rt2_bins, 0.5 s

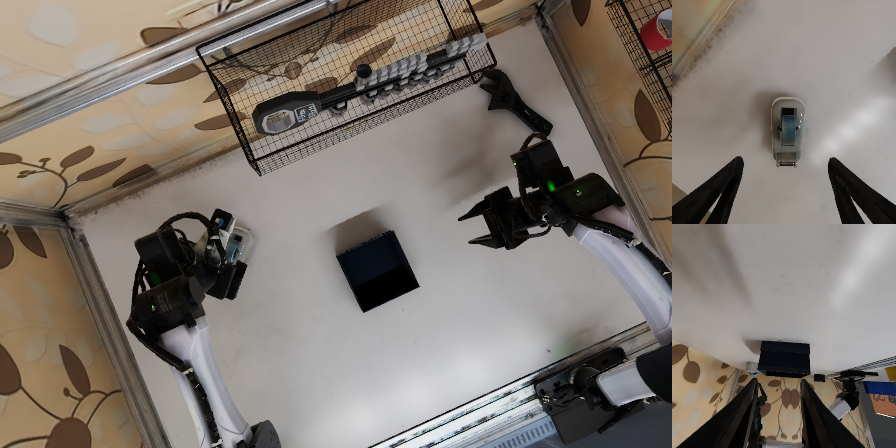R 385 -192 113, 4 60 -80, -100 1 -4, 41. L 526 269 108, 20 -19 -96, -72 -70 -1, 83. Camera 451 61 976, 5 -3 -100, -40 -91 0

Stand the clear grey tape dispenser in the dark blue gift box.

0 128 128 128 128 128 128 146 128 128 128 128 129 128 26
